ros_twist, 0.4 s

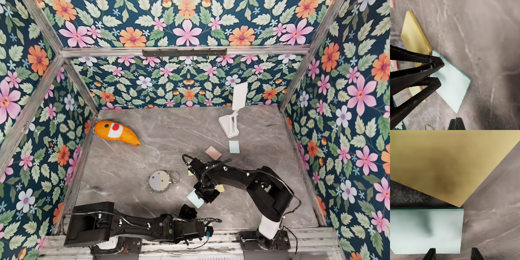R 168 -57 31, -20 16 -97, -70 -71 2, 31. L 116 -10 56, 61 -34 -71, -63 33 -70, 0. Camera -111 -15 988, 57 -1 -82, -2 -100 0

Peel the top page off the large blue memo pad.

right_twist: {linear: {x: 0.000, y: -0.001, z: -0.010}, angular: {x: 0.00, y: 0.00, z: 0.00}}
right_gripper: {position: 0.030}
left_twist: {linear: {x: 0.000, y: 0.000, z: 0.000}, angular: {x: 0.00, y: 0.00, z: 0.00}}
left_gripper: {position: 0.000}
